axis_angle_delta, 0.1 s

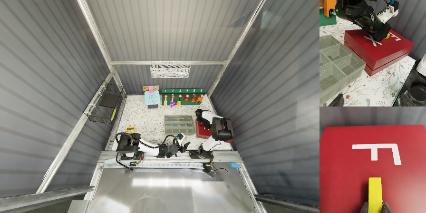R 221 -459 100, -16 -84 -51, -98 19 0, 14. L 76 -147 164, 55 -82 -18, -77 -58 27, 63. Camera -147 49 897, 61 1 -79, -1 -100 -2

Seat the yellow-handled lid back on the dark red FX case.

right position: -0.1 0.1 -0.4; rotation: 0.97 -0.04 -0.25 0.1; gripper: 0.0
left position: 0.0 0.0 0.0; rotation: -0.82 -0.56 -0.11 0.1; gripper: 6.2
